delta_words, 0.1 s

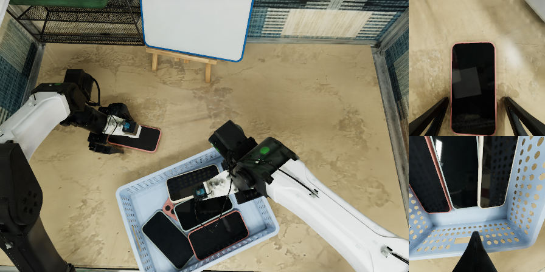R 77 663 106, -7 100 2, -33 -5 94, 0. L -237 739 256, 46 89 -5, -23 6 -97, 93. Camera 756, -1 95 32, 100 1 0

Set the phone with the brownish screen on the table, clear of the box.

R right 3 down 18 near 9 tipnear 2 ccw 3 tipright 3 L left 1 down 4 near 3 tipnear 1 open 1
